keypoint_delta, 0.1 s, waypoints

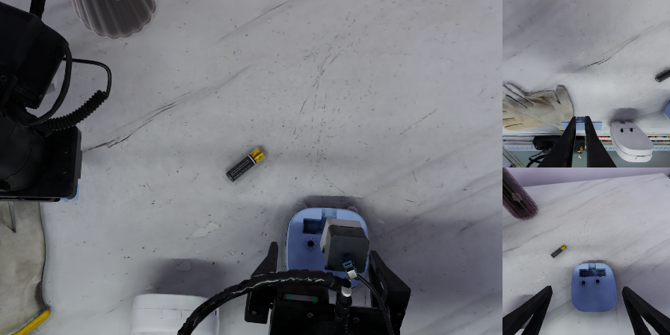R 70 659 31, 4 63 77, 99 5 -9, 94. L -207 643 113, 0 100 -1, 100 0 -3, 15. Camera 753, 0 98 19, 100 0 0

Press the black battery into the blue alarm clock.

R473488554562563447508546408 L500500500485500501514500500
